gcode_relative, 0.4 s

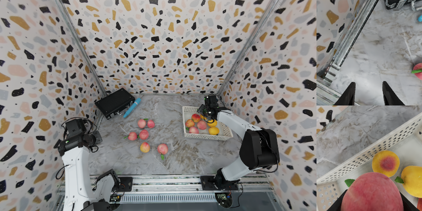R 432 -300 127, 58 -18 -79, -55 -80 -22, 66. L 199 421 175, 42 24 -87, 50 -86 1, 40. Camera -57 65 790, 64 -2 -77, -1 -100 2

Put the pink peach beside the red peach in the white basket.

T1 G91 G1 X5.2 Y-51.4 Z-22.5 A0.5 B-1.8 C-4.3 S44.0
T2 G91 G1 X0.0 Y0.0 Z0.0 A0.0 B0.0 C0.0 S40.1
